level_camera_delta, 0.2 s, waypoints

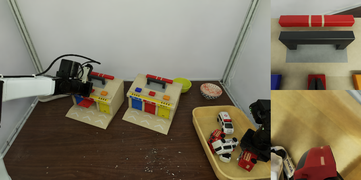R 441 602 367, 11 98 15, 69 3 -72, 40. L -217 522 658, 28 65 71, 93 0 -36, 0. Camera 669, 0 63 78, 100 0 0

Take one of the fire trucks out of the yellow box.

R494454499500499500460 L501479503503500499500
